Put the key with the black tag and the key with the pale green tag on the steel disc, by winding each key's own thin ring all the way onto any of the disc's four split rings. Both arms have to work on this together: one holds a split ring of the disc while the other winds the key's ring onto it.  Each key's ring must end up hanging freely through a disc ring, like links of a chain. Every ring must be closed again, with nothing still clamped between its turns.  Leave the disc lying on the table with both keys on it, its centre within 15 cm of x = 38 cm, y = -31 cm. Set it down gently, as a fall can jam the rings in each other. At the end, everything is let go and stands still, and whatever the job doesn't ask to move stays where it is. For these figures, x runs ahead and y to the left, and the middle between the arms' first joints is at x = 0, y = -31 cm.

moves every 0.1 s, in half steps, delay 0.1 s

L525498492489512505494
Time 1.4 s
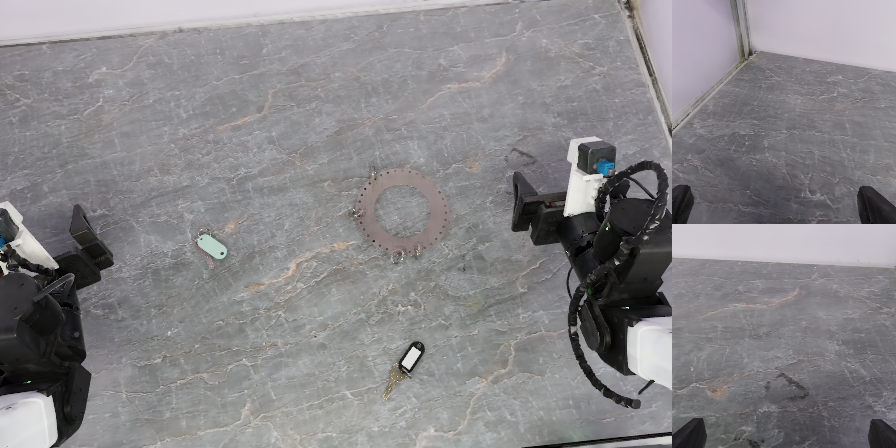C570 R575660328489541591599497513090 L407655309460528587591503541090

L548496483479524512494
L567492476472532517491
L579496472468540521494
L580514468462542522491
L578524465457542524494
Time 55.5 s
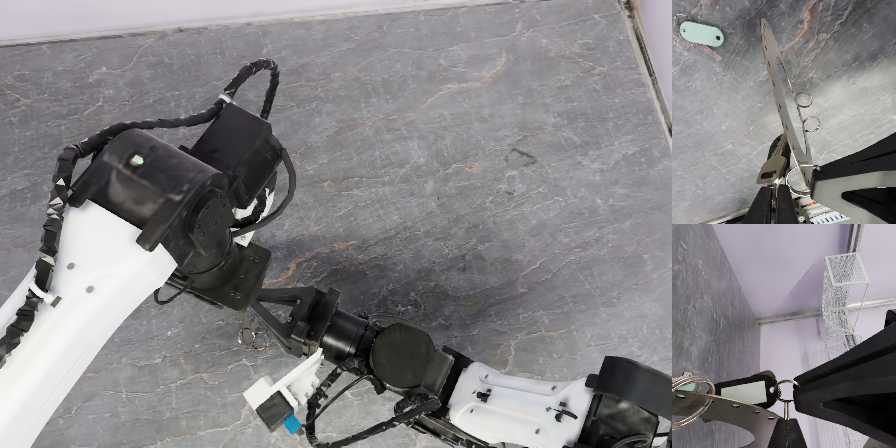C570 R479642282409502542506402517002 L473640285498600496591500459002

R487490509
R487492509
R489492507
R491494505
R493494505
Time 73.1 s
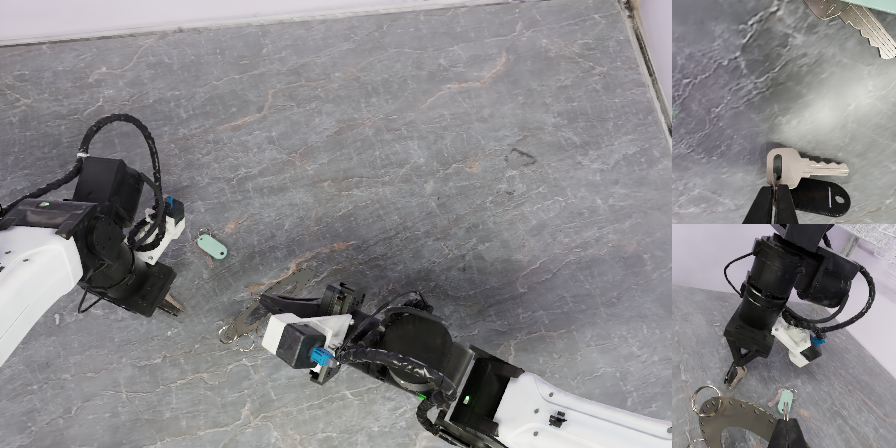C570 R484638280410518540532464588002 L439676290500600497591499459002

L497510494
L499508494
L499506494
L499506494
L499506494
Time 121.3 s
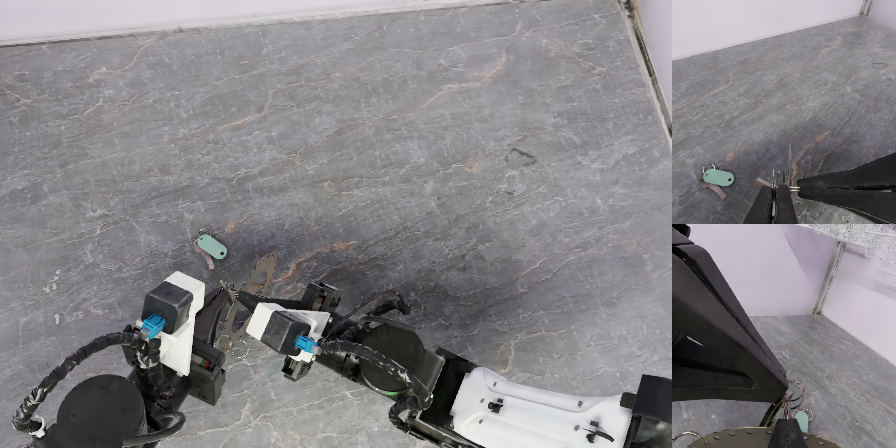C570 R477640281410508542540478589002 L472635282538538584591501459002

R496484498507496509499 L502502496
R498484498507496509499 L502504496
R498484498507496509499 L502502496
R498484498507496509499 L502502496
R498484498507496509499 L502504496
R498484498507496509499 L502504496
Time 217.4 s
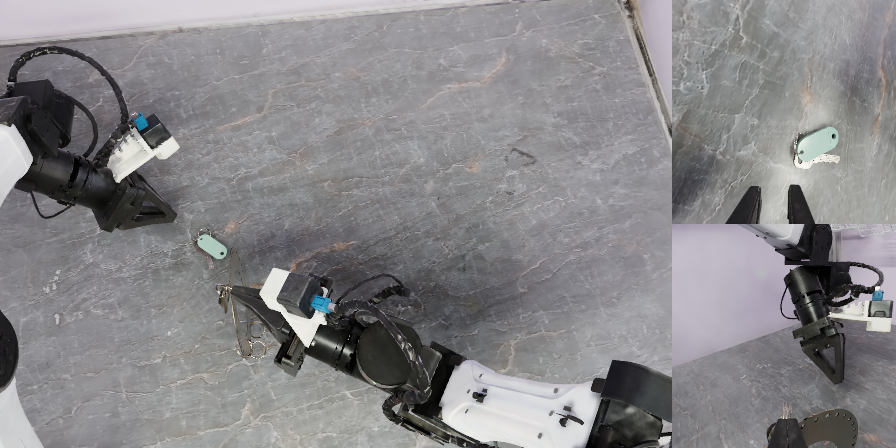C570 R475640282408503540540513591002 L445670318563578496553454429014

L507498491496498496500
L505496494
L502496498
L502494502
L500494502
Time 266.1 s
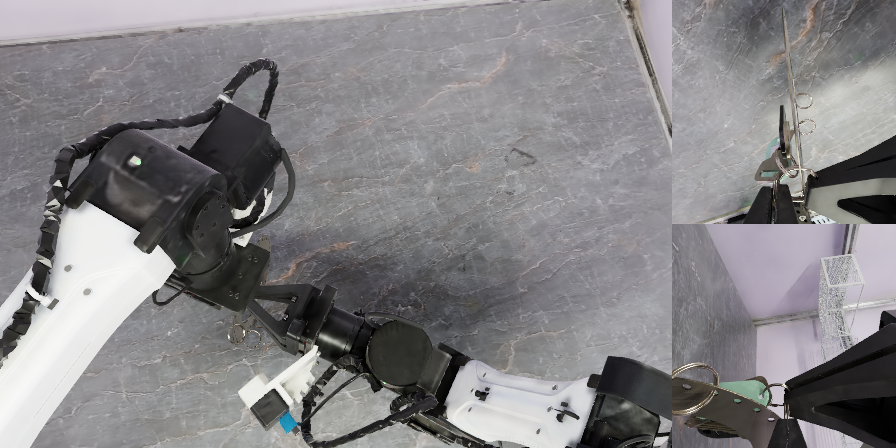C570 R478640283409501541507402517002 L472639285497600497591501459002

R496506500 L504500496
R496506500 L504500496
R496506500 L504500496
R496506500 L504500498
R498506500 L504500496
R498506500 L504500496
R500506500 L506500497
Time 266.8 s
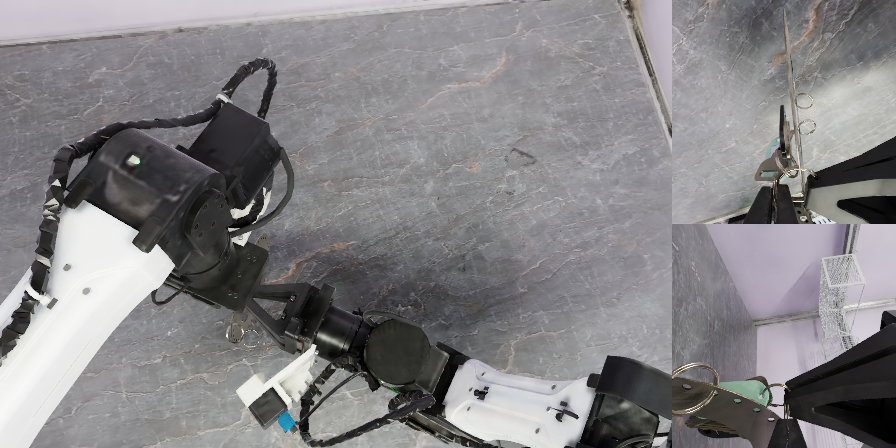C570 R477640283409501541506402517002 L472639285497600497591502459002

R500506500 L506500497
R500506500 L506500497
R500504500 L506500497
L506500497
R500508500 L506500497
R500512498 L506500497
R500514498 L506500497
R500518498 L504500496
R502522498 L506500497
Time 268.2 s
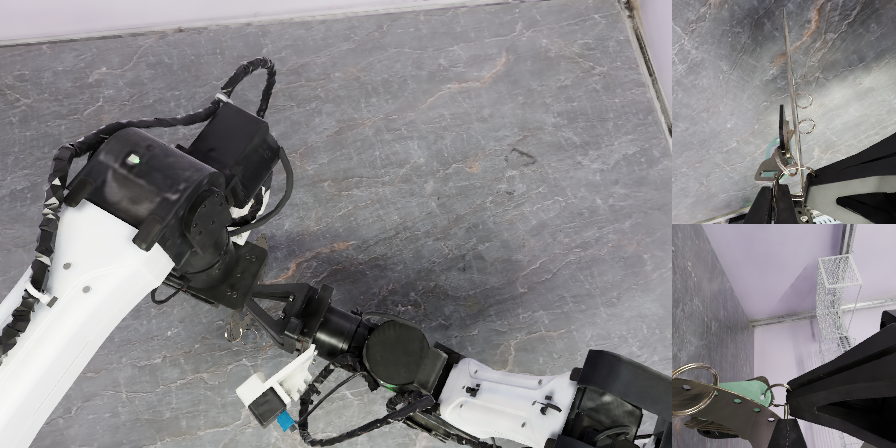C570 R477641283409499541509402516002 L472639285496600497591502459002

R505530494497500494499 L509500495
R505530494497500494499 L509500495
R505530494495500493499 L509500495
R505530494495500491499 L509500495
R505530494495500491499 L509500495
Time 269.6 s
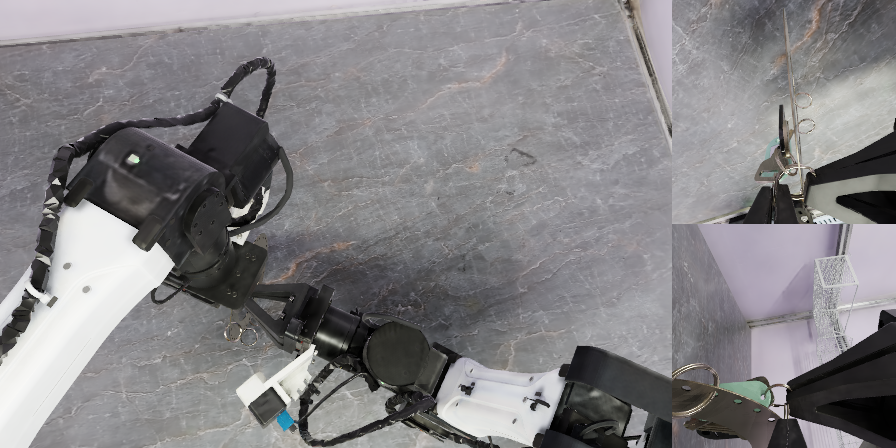C570 R477641283409497542510402515002 L471639285496600497591502459002

R509540491493500489499 L509500495
R509540489493500489499 L509500495
R509540489493500489499 L509500495
R509540489493500489499 L509500495
R509540491493500489499 L509500495
R509540491493500489499 L509500495
R511542489493500489499 L509500495
R511544489493500489499 L509500495
R511546487491500489499 L509500495500502496500
R513548487491500489499 L509500495
R514550485491500489499 L507498495500502496500
R514550485491500489499 L507498495502502496500
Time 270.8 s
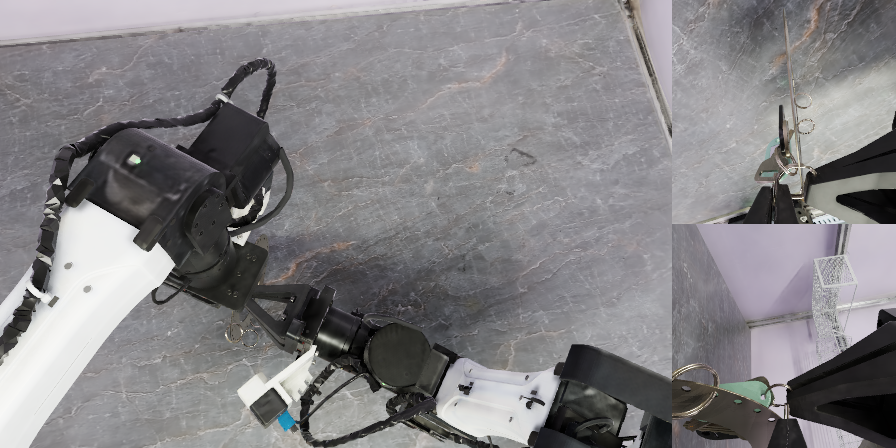C570 R477642283409497542511402515002 L472639285497600496591502459002

R511542487493500491499 L503496494
R509534487493500493499 L500494496
R509530489495500493499 L500490498
R509528489495500493499 L500488498
R509530489495500493499 L500490498
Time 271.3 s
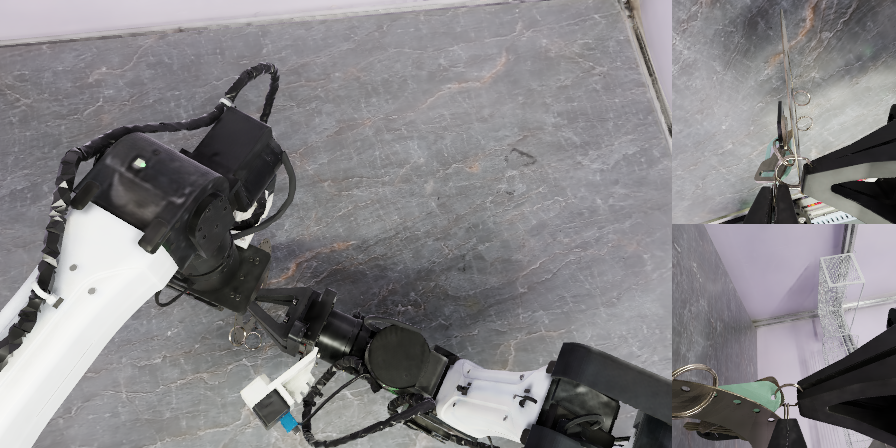C570 R477644283409498542510402517002 L472640285497600496591501459002

R507532491495500491499 L498492500
R505534492495500489499 L496496502
R503534494495500489499 L496496504
R502534496495498489499 L494496503
R502532498495498489499 L493496505
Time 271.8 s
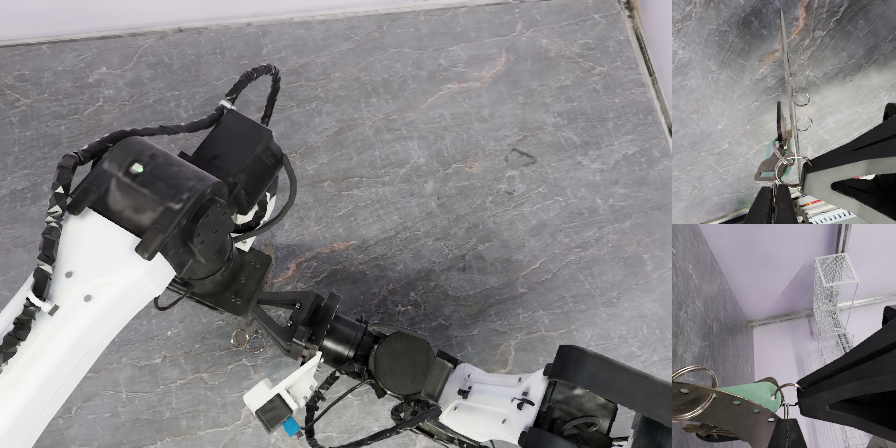C570 R478643282409496542512402516002 L473640284499600496591499458002

R502532498495498487499 L493496505
R502532498495498487499 L493496505
R502532498495500487499 L493496505
R502528498495500489499 L493496505
R502520502495500489499 L493496505502498500500
R502510502495498489499 L493496505502498496500
R502502504495498489499 L493496505
R501498506495500489499 L496496504501500494500
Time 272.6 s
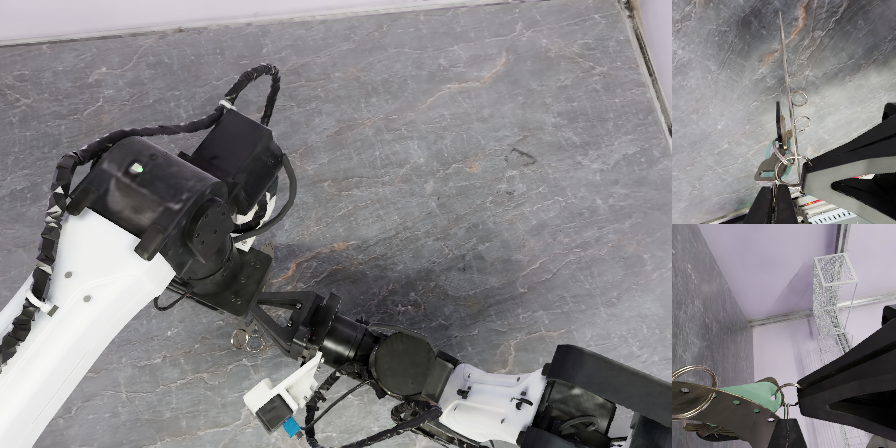C570 R478643282409496542512402516002 L473639284500600496591499458002

R499498508495500489499 L496500502
R499498508497500492499 L496504502498500496500
R499492510497500492499 L494506501
R499488512497500494499 L496506502498500496500
R499486510 L496504502
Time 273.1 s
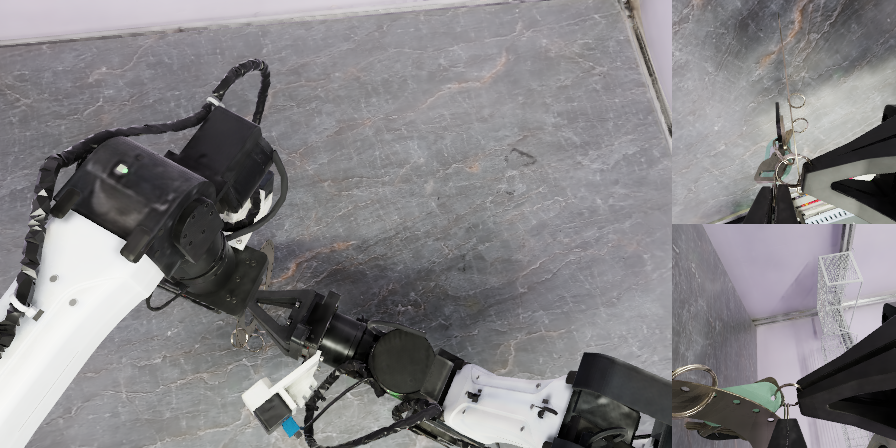C570 R478642282409499542509402518002 L473639284503600497591496459002

R499488508 L496502502499500492500
R499488506 L498502500497500488500
R501488508 L498500500498500484500
R501486508498498502499 L498500502498500482500
R501486508 L500500502496502482500
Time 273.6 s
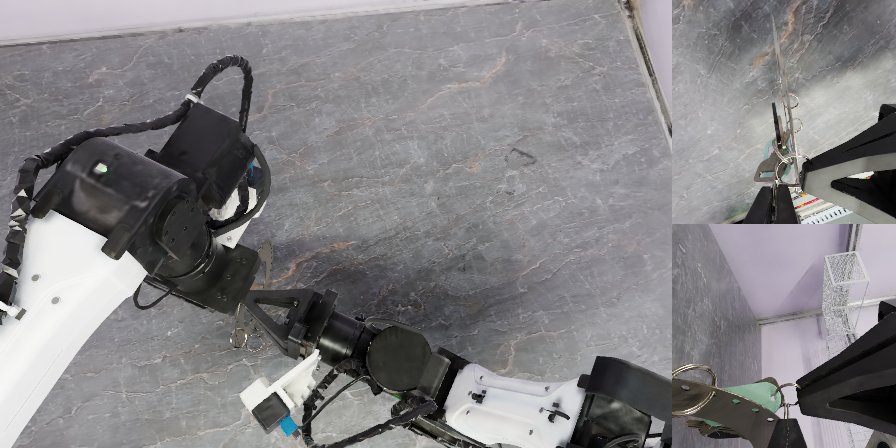C570 R478642282409502542507402519002 L473639284510599495591489460002

R501486506 L500500502496502480500
R501488506 L500502500497502486500
R500490502 L500502498497502492500
R500490502
R500490504
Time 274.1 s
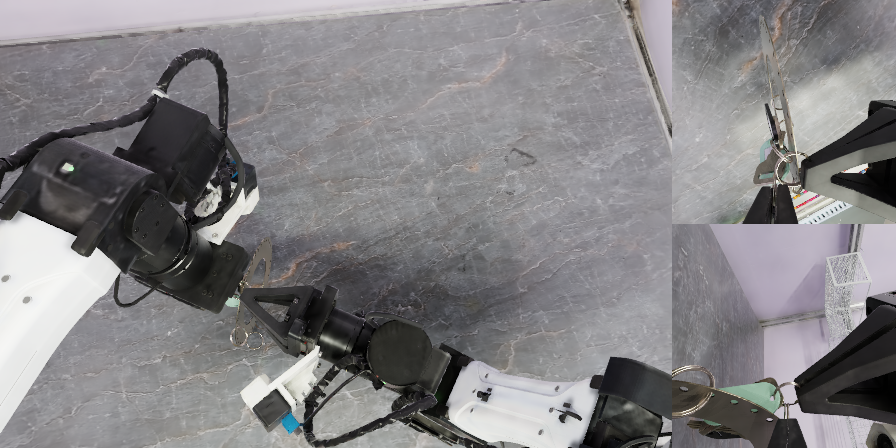C570 R478642282409503541506402521002 L472639284519598494589480460002

R500490504
R500490502
R500492502
R500492502 L502504498
R500492500 L502504498
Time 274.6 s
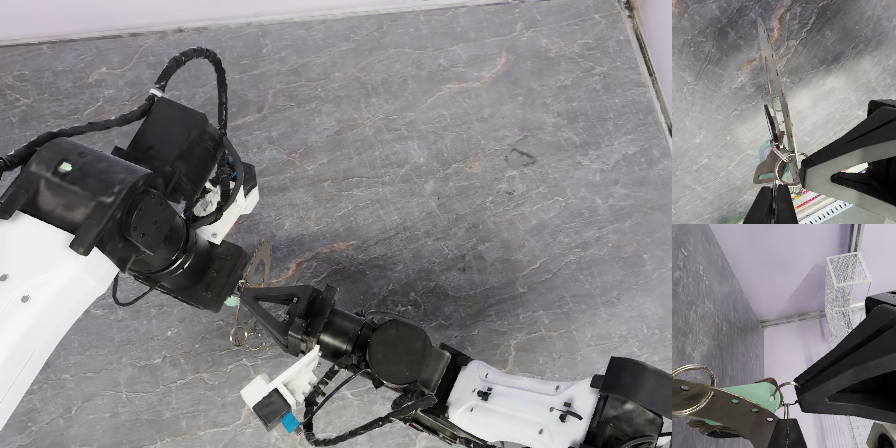C570 R478642282409503541506402521002 L472639284520598494589480459002

R500492500
R500492500
R500492500
R498492500
R500492500
R500492500
R500492500
R500492500
R500492500
R500492500
R500492500
R500492500
R500494500
R500494500
R500494500
R500494500
R500494500
R500494500
R500494500
R500494500
R502494500
R504494498
R504494498
R506492497
R506494497
R506494497
R504494496
R504494496
R502494498
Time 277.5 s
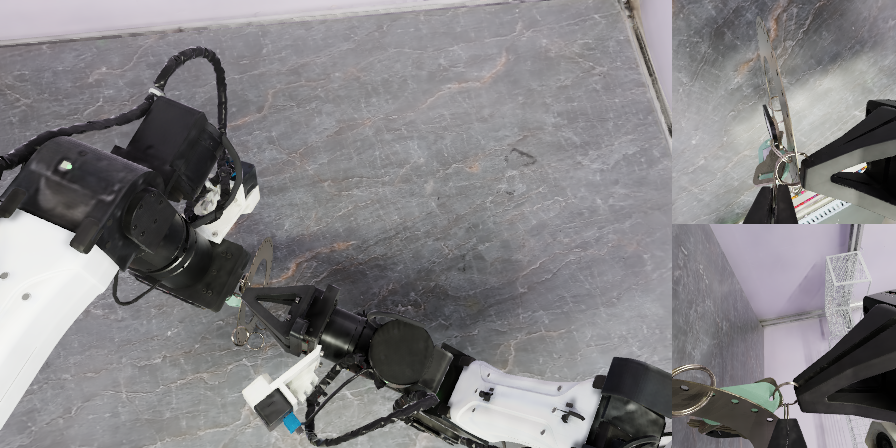C570 R479642282409503541506402521002 L473639284521598494589478460002

R498496500 L496502502
R496496500 L496502504
R496496500 L496502504
R496496500 L496500502
R496496500 L494500501
R496496500 L494500503
R496496502 L496500502
R496498502 L496500502
L496500502
L496500502
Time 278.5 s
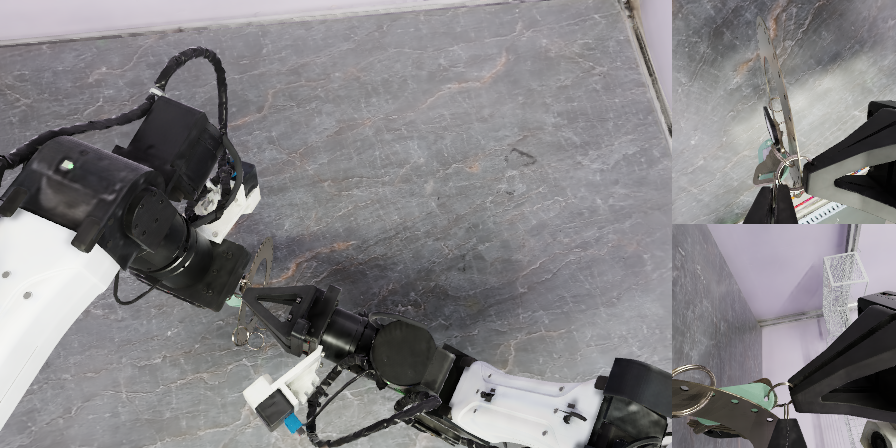C570 R479641282409502541507402521002 L473639284521598494589478460002

hold
R498502502
R498504502
R498504502
R498504500
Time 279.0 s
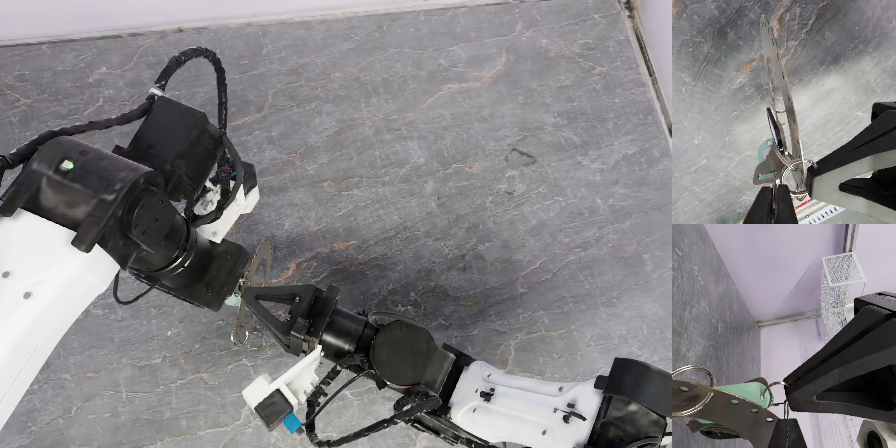C570 R478641282409502541507402520002 L472639285520598494589479460002

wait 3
R500502502
R498502502
R496502502
R494504501
R496506502
R496508502
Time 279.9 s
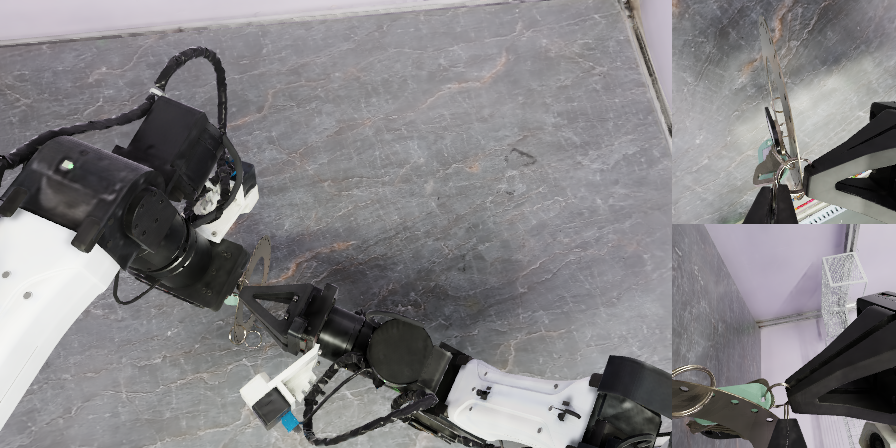C570 R478641283409502541507402520002 L472639285519598494589480460002

R498508500 L504498498
R498506498 L504498498
R500508500 L504498498502500496500
R500512500 L504498498
R500514498 L504498498
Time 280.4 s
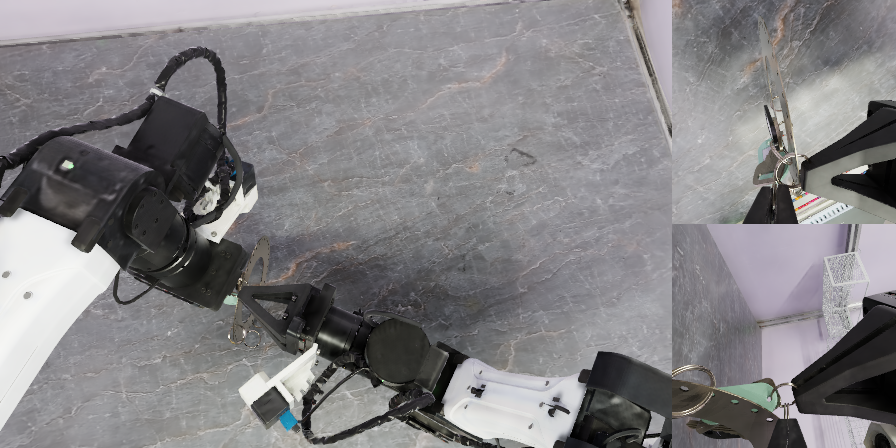C570 R477642283409502541507402520002 L472640285519598494589480460002

R502512498 L504494498
R502510498 L504492498
R502510498 L504492496
R502510498 L504492496
R502512498 L504494496
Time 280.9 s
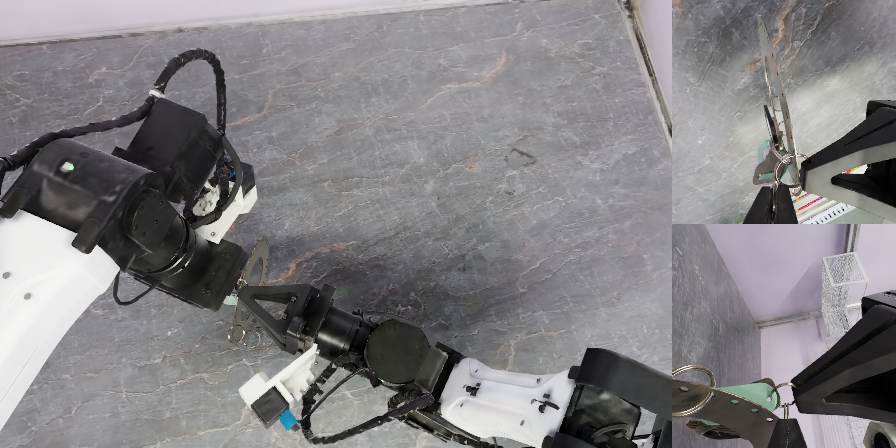C570 R477642283409500541508402520002 L472640285519598495589481460001

R502514498 L504496496
R502516498 L504498496
R502516498 L504498498
R502514498 L504498498
R502514498 L504498498
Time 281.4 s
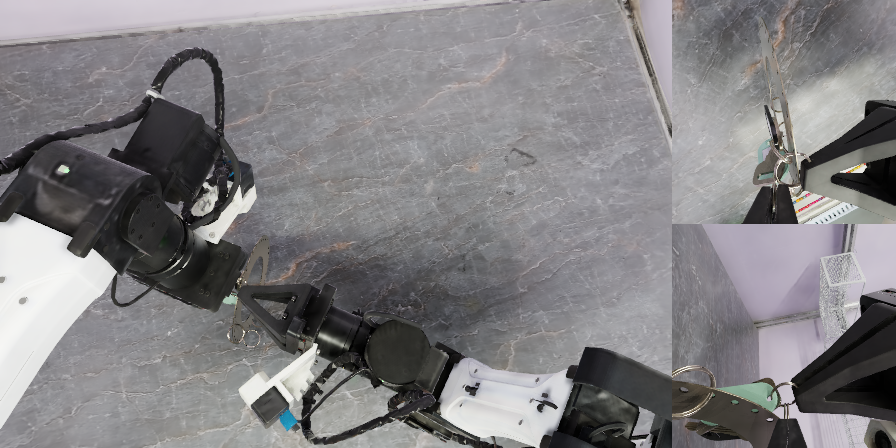C570 R477642283409500541509402519002 L472639285519598496589481459001

R502512498 L504498498
R502512498 L504498498
R500512498 L504498498
R500512498 L504498498
R500512498 L504498498
R500510498 L504498498
R500512498
R500510498
R500510498
R500510498
R500510498
R500510498
R500510498
R502502500
R504492500
R504492500
R504488500
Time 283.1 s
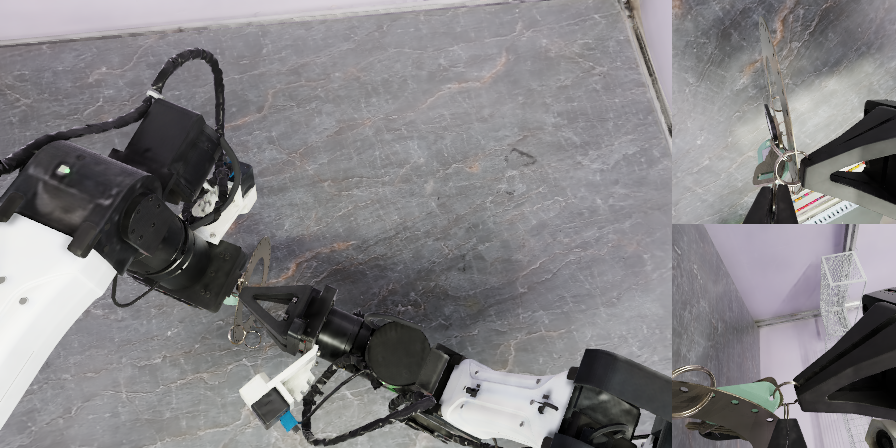C570 R478642283409501541508402520002 L472639285520598495589480460002

R504482502 L500500502498500502500
R504478502 L500500502
R506478503
R506480503
R506482501
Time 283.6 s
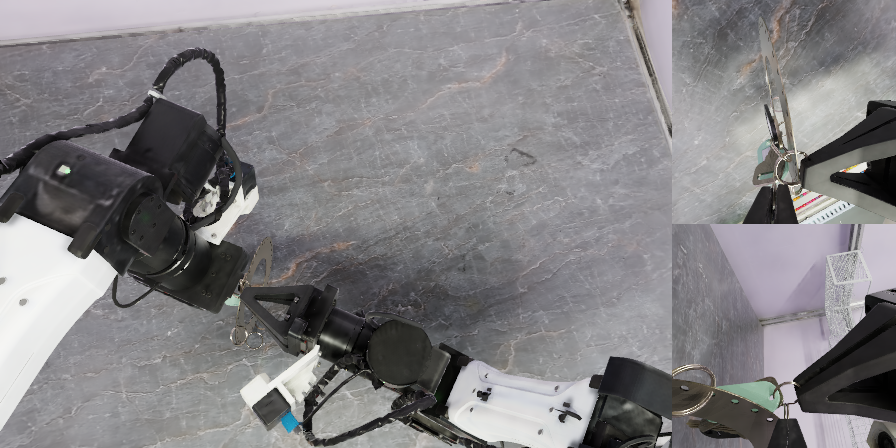C570 R478642283409503541506402521002 L473639284521598495589479459002

R506484501 L498504504
R506486501 L498504504
R504488502 L496504504
R502488502 L496504504
R502486502 L496502504
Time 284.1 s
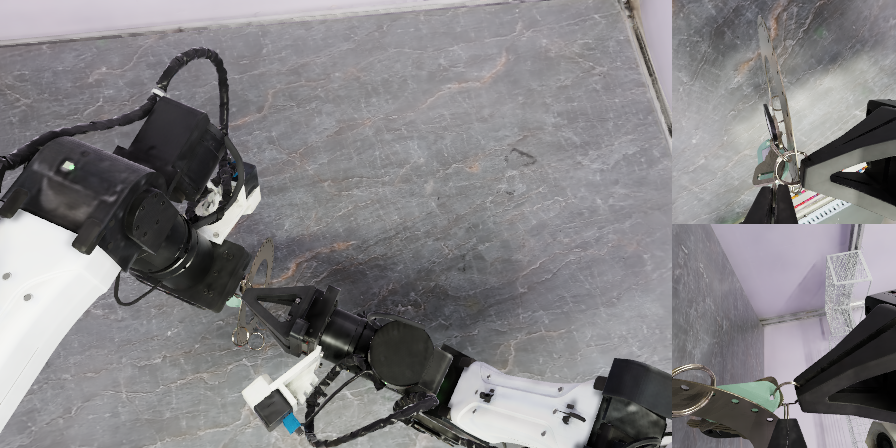C570 R479642282409503541506402521002 L473639284520598494589479459002

R500488502 L496502504
R498486504 L496502504
R498486504 L496502504
R498486504 L496502504
R498486504 L496502504
R498486504 L496502504
R498488504 L496502504
R498488504 L496502504
R498488504 L496502504
R500488504 L496502504
R500488504 L496502504
R500488504 L496502502
R498488502 L496502502
R498488502
R500488500
R500488502
R500488500
R500488500
R500488500
R500488500
R500490500
R500490500
R500490500
R500490500
R500490500
R500490500
R500490500
R502490500
R504492498
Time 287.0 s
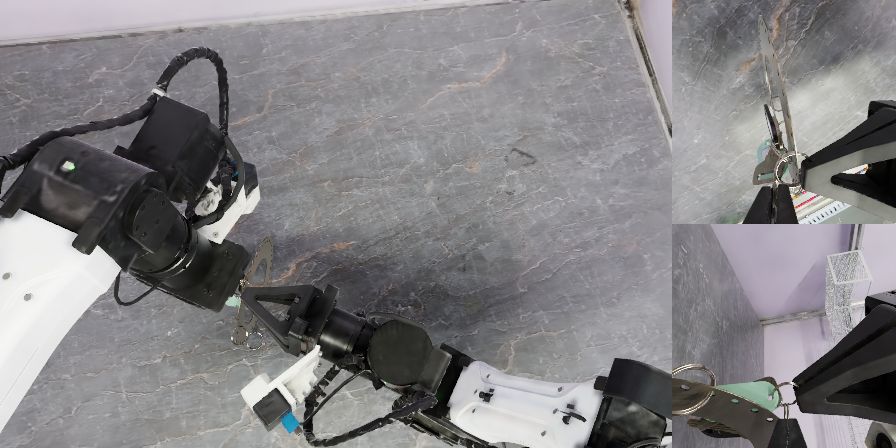C570 R478642283409503541506402521002 L473639284520598494589479460002

R504494498
R504496498
R504496498
R502498498
R502498498
R500498498
hold
R500498500
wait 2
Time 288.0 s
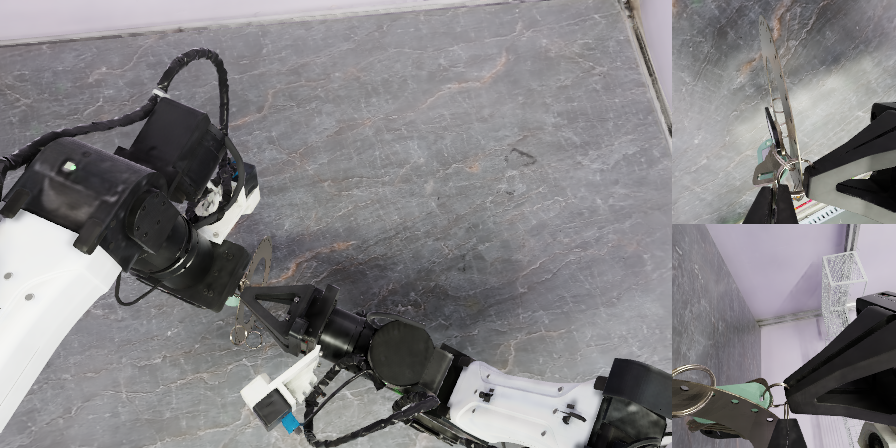C570 R478641283409502541507402520002 L473639284520598494589480460002

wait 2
R498502500
R496502502
R496502504
R494502503
R494502503
R494502503
R496504504
R494504503
R494504501
R496504502
R496504502
R498504502
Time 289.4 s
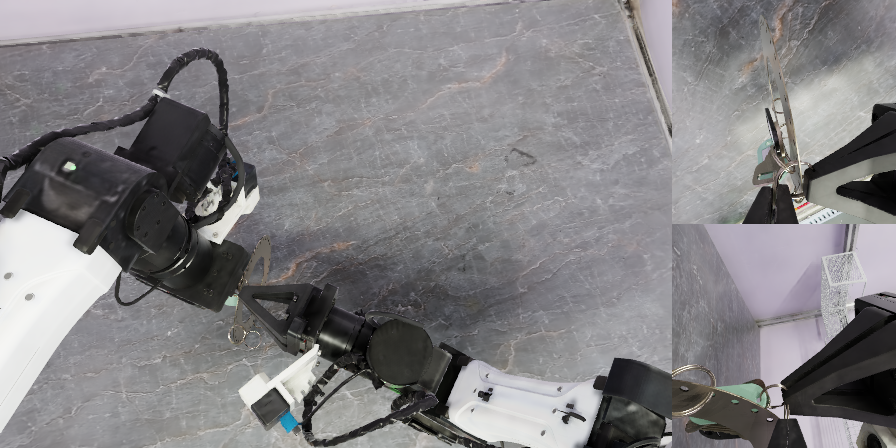C570 R478640283409502541507402520002 L472639285519598494589480459002

L504498498
L504498498
L504498498
L504498498
L504498498
L504498498
L504498498
L504498500
L504498498
L504498498
L504498500
L504498500
L504498500
L504498500
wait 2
L504498500
R500506498
R500510498
R500514496
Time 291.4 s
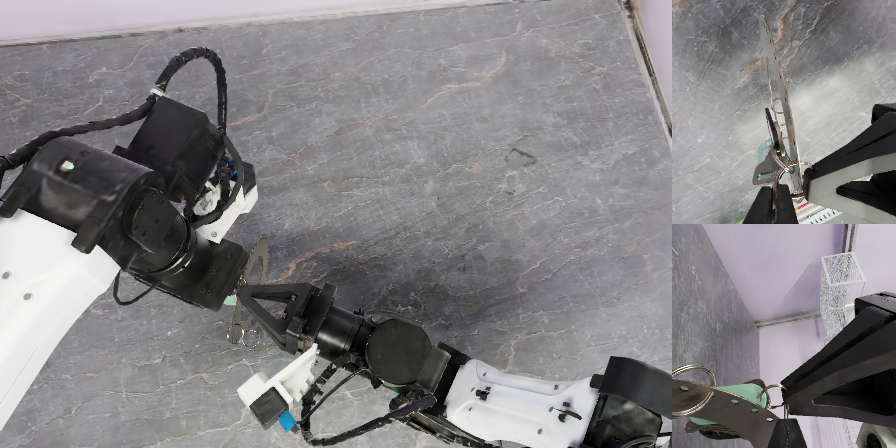C570 R477640283409501541508402520002 L472639285519598495589481460002

R502518496
R502516496
R504518498 L504500498
R504512498 L504500498
R504508500 L504500498
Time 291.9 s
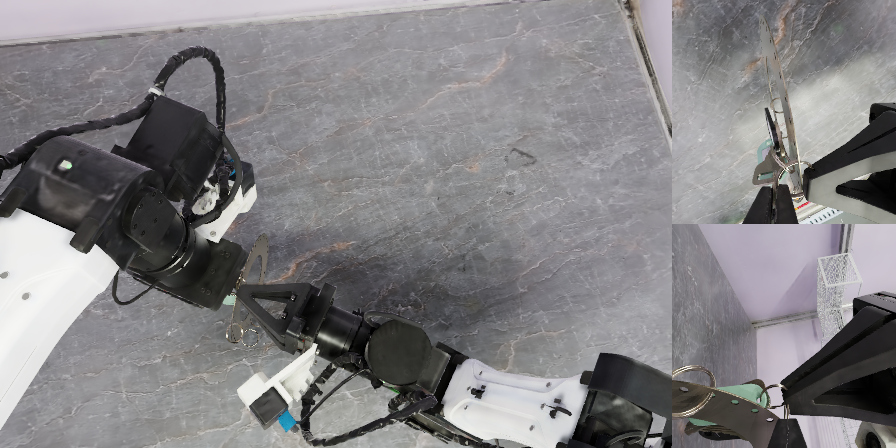C570 R477640283409499541509402519002 L472639285519598495590481460002

R504508500496500496499
R502508498496500496499
R502508498496500496499
R502508498496500496499
R502508498496500496499
R502508498497500494499
R502508498
R504508500
R502508500
R502508500
R500508498
R500506498
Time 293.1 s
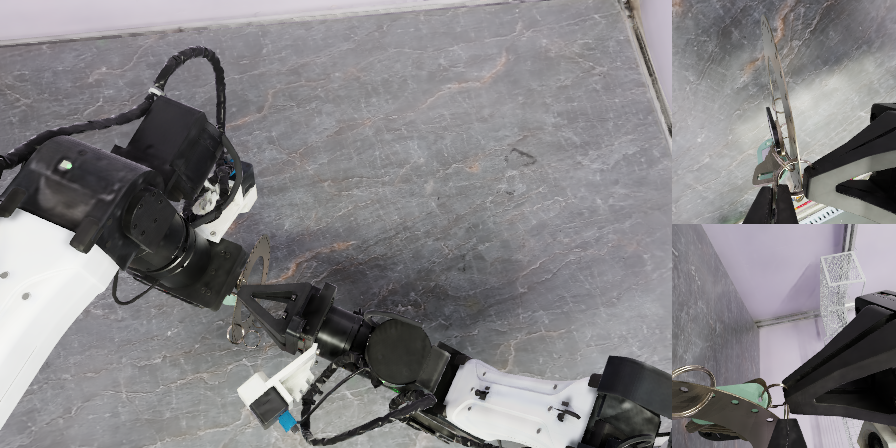C570 R477640283409501541508402520002 L472639285519598494590480460002

R500506498
R502506500
R502506500
R502512498
R502516496 L502500498502500498500
R505522494
R505528494
R505526494
R503524494
R502522496
R502522496 L498496498
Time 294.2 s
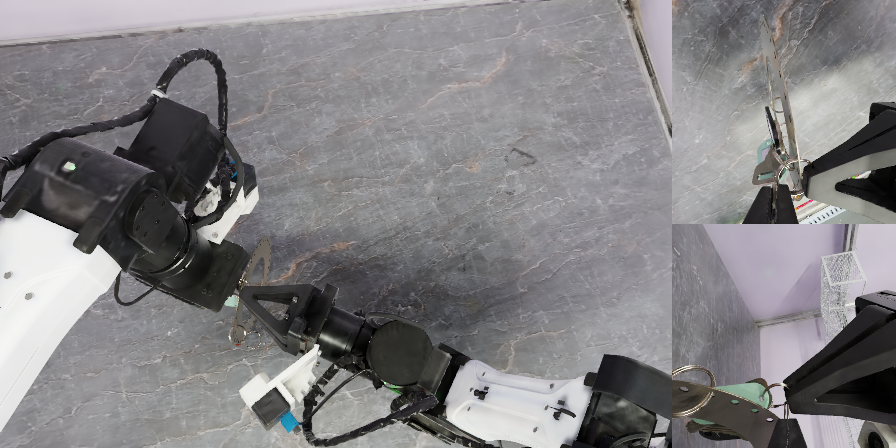C570 R478641283409501541508402520002 L472640284519598494589480460002

R502522496 L498496500
R502522496
R500524496
R500524496
R500522496
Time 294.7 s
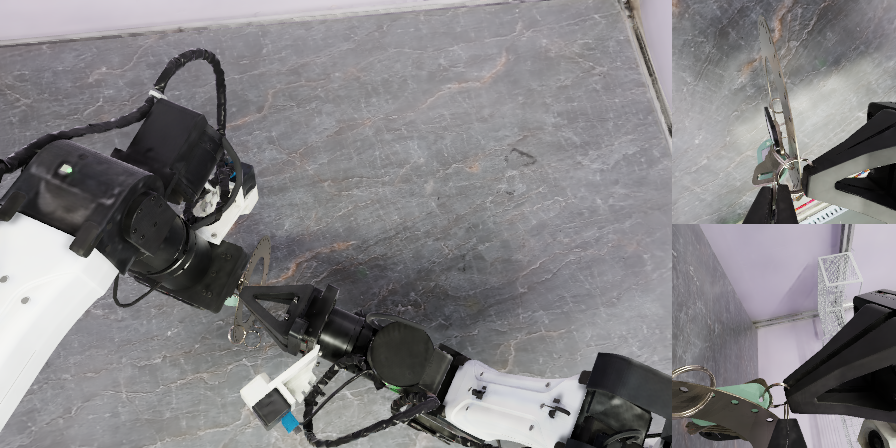C570 R478641283409499541510402520002 L472639284520598495589480460002

R500522496499500494499
R500522496499500494499
R503526494499500494499
R503528494497500494499
R503526494497500494499
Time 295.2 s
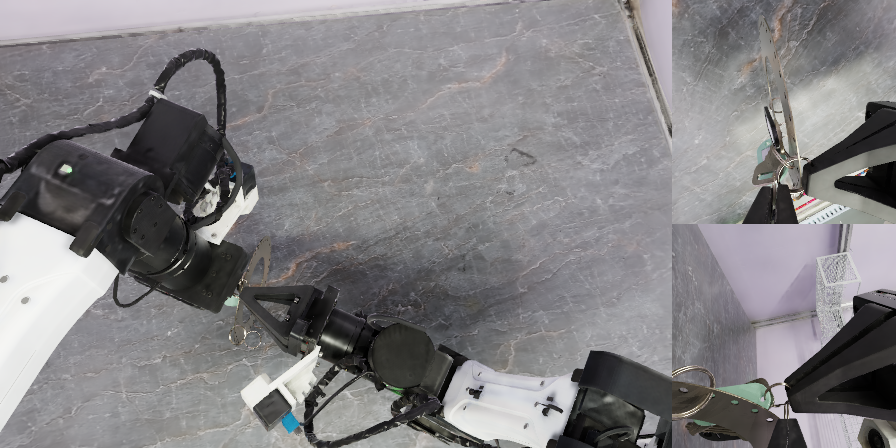C570 R478642282409499541510402519002 L473639284520598495589479460002

R500516498 L496500502
R500516498 L496500502
R500516496 L496500504
R500516498499500494499 L496500502
R500516498499500494499 L496500502
R500516498499500494499 L496500502
R500514498 L496500502
R502502500 L496500502
R502490504 L496500502
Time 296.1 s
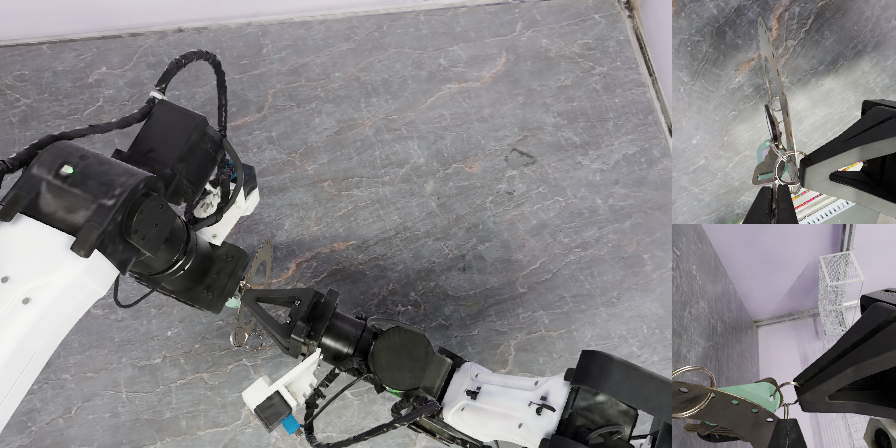C570 R478643282409499542510402519002 L473639284520598494589479460002

R501478506 L496500502
R501468508 L496498502
R499466508 L496498504
R501466510 L494498503
R501468508 L494498503
